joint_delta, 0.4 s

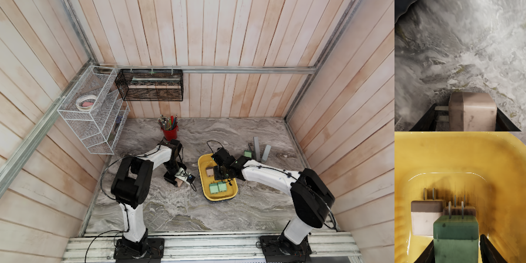R joints 43 100 65 -32 10 32, 308 -58 69, 38 13 -91, 17 -98 -7, 49. L joints -19 112 72 -54 16 104, 295 154 18, -16 -23 -96, -84 54 1, 62. Camera -83 71 880, 63 -2 -77, -2 -100 0

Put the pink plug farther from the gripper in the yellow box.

R486492597383470448499 L501488516474500497459
